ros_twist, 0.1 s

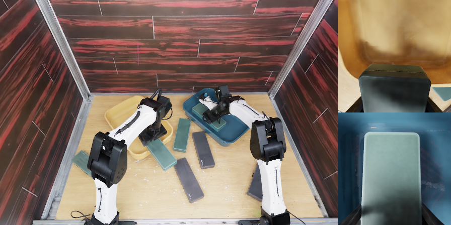R 536 -148 50, 39 28 -88, 62 -78 3, 68. L 345 150 121, 7 14 -99, 59 -81 -7, 69. Camera -123 70 896, 63 0 -78, -1 -100 0

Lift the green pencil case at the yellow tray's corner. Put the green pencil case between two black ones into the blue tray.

right_twist: {linear: {x: -0.001, y: 0.000, z: -0.024}, angular: {x: 0.00, y: 0.00, z: 0.00}}
right_gripper: {position: 0.056}
left_twist: {linear: {x: 0.000, y: 0.000, z: 0.000}, angular: {x: 0.00, y: 0.00, z: 0.00}}
left_gripper: {position: 0.056}
